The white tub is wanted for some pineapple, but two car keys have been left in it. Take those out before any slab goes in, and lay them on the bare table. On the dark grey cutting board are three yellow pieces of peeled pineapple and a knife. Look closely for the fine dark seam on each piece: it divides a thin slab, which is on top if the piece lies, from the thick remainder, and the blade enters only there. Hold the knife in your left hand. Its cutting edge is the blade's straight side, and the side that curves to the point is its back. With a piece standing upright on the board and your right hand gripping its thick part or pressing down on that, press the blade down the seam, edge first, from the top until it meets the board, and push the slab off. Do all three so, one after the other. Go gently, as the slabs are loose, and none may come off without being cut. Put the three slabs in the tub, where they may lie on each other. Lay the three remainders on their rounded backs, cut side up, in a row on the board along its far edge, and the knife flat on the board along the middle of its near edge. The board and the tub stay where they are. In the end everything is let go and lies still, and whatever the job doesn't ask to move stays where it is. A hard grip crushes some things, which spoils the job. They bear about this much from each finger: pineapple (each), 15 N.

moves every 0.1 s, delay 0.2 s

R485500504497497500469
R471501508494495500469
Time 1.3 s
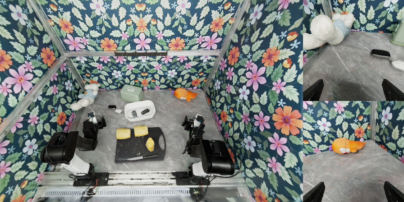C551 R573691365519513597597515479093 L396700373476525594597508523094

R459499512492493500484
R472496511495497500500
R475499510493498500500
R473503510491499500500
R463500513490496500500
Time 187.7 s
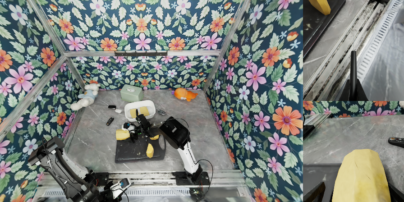C551 R449712340409540488489506599092 L467701263557574535551501414009

R500503505
R501506504
R501507504
R501507503
R501506503
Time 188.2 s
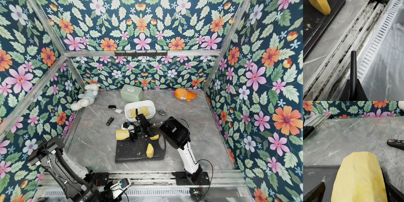C551 R448711340409539488489506599092 L467701263557574535551501414009

R501504503
R501504504
R501504504
R501503503
R501502503
hold
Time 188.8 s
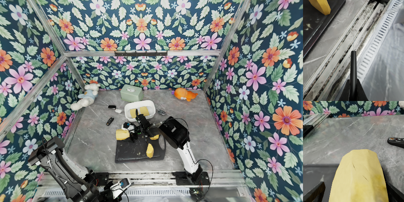C551 R449713341409539488490506599092 L467701263557574535551501414009

hold
hold
hold
hold
R500501500499499500495
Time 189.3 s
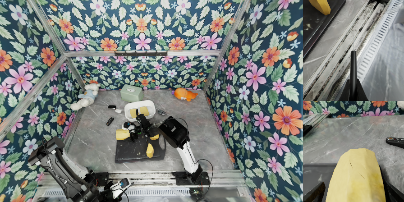C551 R449713341409539489490505599092 L467701263557574535551501414009

R500501501498497500495
R500501501498497500495
R501501499498497500495
R502502496498498499495
R502502494499498499495
R501502495499498499495
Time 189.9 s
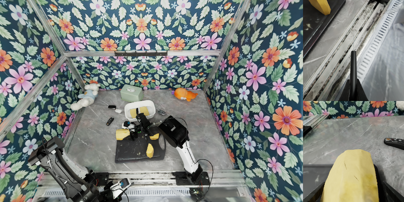C551 R448713343408538488489506599084 L467701263557574535551501414009

R501502495499498499495
R501501496500499499495
R500500498500499500495
R500499499500499500495
R500499500500500500495
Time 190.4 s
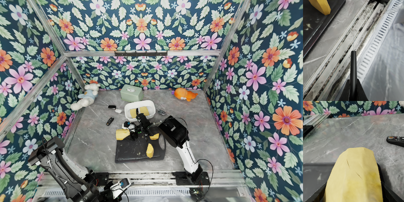C551 R449713342409539486488508599075 L467701263557574535551501414009

R500499500500500500495
R499498500501500500495
R500498501501500500495
R500499501501501500495
R500499502
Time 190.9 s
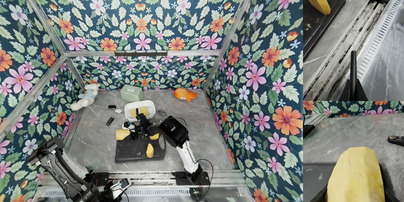C551 R449714342409539485487508599067 L467701263557574535551501414009

hold
R500499502
R500499502
R500499502
R500499502
R500499502
R500499502
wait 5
R500499501500500501506
R500499500500500501506
hold
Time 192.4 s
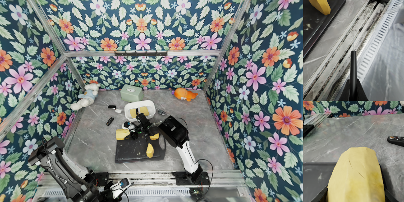C551 R449714342409539486488507599066 L467701263557574535551501414009

R500499498
hold
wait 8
R500500498499499500495
R500500499499499500495
R500500499499499500495
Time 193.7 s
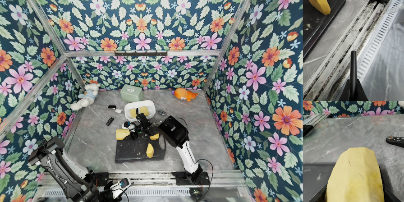C551 R449713342409539487488507599069 L467701263557574535551501414009

R500500499500499500495
hold
hold
hold
R500495499
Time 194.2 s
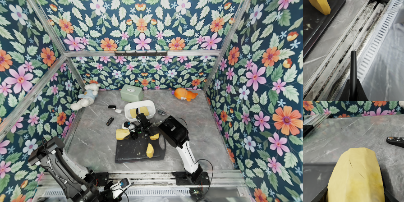C551 R449713342409539486488507599065 L467701263557574535551501414009

R500490499
R501468499500499499500
R501446499
R505440500506497493500
R506439504513495490500
R510453506517493486500
R516472503517493482500
